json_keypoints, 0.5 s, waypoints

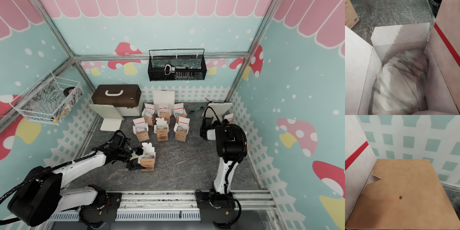R 407 -456 56, 29 -90 -32, -95 -31 1, 92. L 185 92 71, -5 -81 -58, -100 1 6, 71. Camera -55 -76 795, 63 0 -77, 0 -100 0
{"right": {"points": [372.5, -347.8, 93.6, 460.9, -438.8, 55.4, 353.9, -473.5, 56.0]}, "left": {"points": [190.8, 189.4, 140.8, 140.0, 92.5, 73.7, 230.6, 91.3, 68.3]}}

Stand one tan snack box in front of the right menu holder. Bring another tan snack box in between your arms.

{"right": {"points": [371.6, -347.5, 92.5, 459.6, -439.0, 53.4, 351.4, -473.5, 55.8]}, "left": {"points": [192.3, 185.9, 148.3, 143.9, 85.3, 88.8, 223.8, 79.9, 86.8]}}
